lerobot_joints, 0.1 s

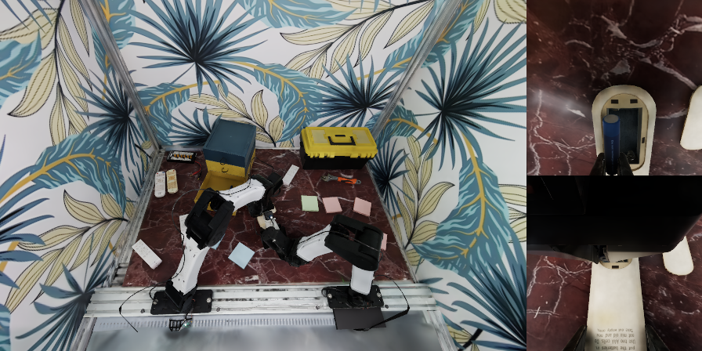R joints 61 109 37 29 32 25, 269 1 13, 75 28 -60, 36 -93 1, 44. L joints -41 124 94 -56 -5 -62, 329 34 32, 9 3 -100, 35 -94 1, 9. Camera -113 76 901, 60 -6 -80, -3 -100 5
{"right_j1.pos": 61.2, "right_j2.pos": 108.9, "right_j3.pos": 37.3, "right_j4.pos": 29.1, "right_j5.pos": 32.0, "right_j6.pos": 24.7, "right_grip.pos": 46, "left_j1.pos": -41.4, "left_j2.pos": 124.1, "left_j3.pos": 94.1, "left_j4.pos": -55.8, "left_j5.pos": -5.3, "left_j6.pos": -62.1, "left_grip.pos": 10}

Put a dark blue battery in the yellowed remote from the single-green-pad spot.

{"right_j1.pos": 61.2, "right_j2.pos": 108.9, "right_j3.pos": 37.3, "right_j4.pos": 29.1, "right_j5.pos": 32.0, "right_j6.pos": 24.7, "right_grip.pos": 0, "left_j1.pos": -41.4, "left_j2.pos": 124.4, "left_j3.pos": 94.6, "left_j4.pos": -55.5, "left_j5.pos": -5.1, "left_j6.pos": -62.1, "left_grip.pos": 3}
